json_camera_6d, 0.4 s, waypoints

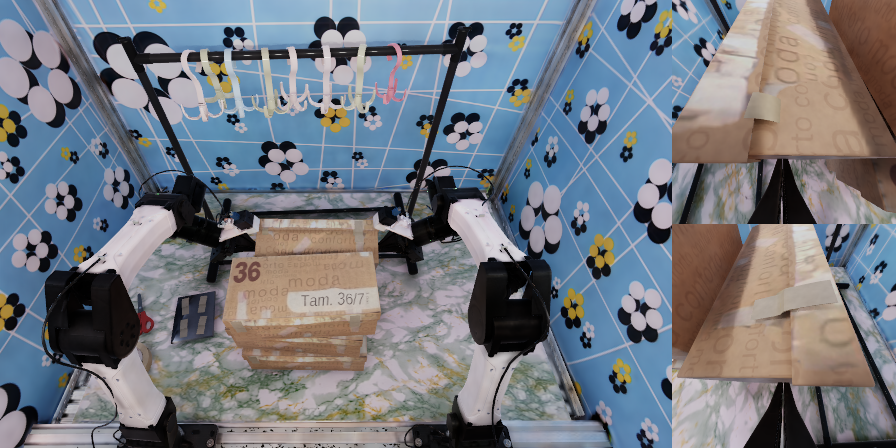R 105 56 836, -81 35 48, 0 -80 59, 0. L -191 55 834, 79 32 52, 0 85 -52, 0. Camera 879, -1 -64 -77
{"right": {"position": [0.105, 0.056, 0.836], "rotation": [-0.592, -0.479, -0.648, -0.001, -0.804, 0.595], "gripper": 0.000}, "left": {"position": [-0.191, 0.055, 0.834], "rotation": [0.612, -0.413, -0.674, -0.001, 0.852, -0.523], "gripper": 0.000}}

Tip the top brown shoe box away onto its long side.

{"right": {"position": [0.077, 0.095, 0.865], "rotation": [-0.438, -0.663, -0.607, -0.050, -0.656, 0.753], "gripper": 0.000}, "left": {"position": [-0.159, 0.094, 0.864], "rotation": [0.466, -0.591, -0.658, -0.056, 0.723, -0.689], "gripper": 0.000}}
